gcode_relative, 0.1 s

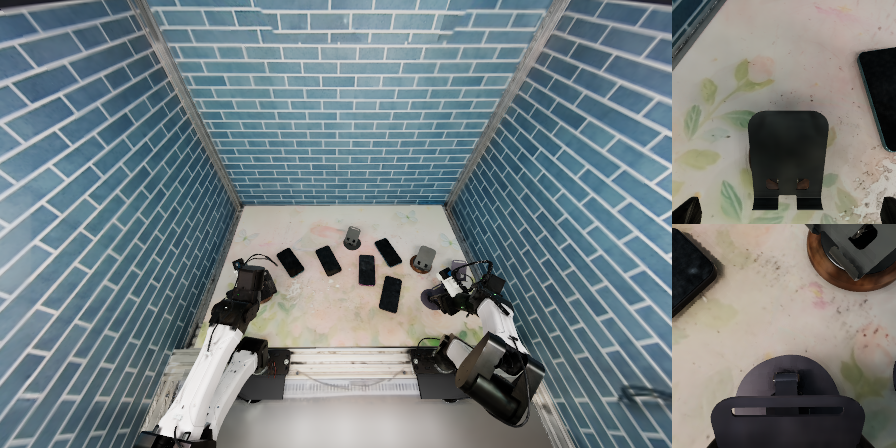R 204 -345 64, 52 30 -80, 45 -89 -4, 58. L 208 335 150, 62 28 -74, 45 -89 3, 93. Camera -115 51 871, 64 -1 -77, -1 -100 0

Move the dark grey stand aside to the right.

T1 G91 G1 X0.2 Y-0.3 Z0.3 A-0.1 B0.0 C-0.1 S44.8
